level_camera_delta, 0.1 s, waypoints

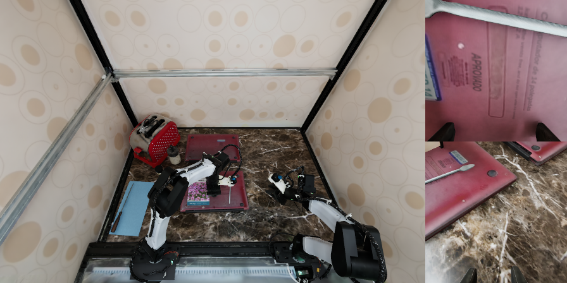R 288 835 373, -63 61 48, 61 0 79, 33. L 7 874 394, 4 100 -1, 7 -2 -100, 73. Camera 907, 0 77 63, 100 0 0

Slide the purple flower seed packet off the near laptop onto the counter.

R500499500500500500501 L497500501500500500500
